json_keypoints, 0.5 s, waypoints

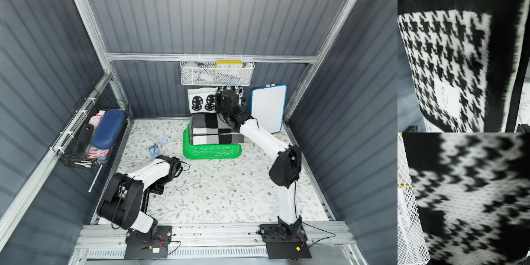R 568 -28 344, 97 14 -18, -18 -3 -98, 42. L 181 342 83, -2 70 -72, 0 -72 -70, 72. Camera -131 90 864, 65 -1 -76, -1 -100 1
{"right": {"points": [451.2, -44.8, 365.4, 573.6, -27.3, 374.2, 562.6, -29.4, 313.3]}, "left": {"points": [183.4, 258.0, 168.5, 181.5, 308.8, 50.5, 181.4, 374.7, 114.7]}}

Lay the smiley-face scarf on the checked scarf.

{"right": {"points": [462.7, -41.9, 351.1, 584.7, -24.0, 353.8, 573.0, -26.3, 298.3]}, "left": {"points": [183.4, 257.9, 168.4, 181.5, 309.0, 50.7, 181.5, 374.5, 114.6]}}
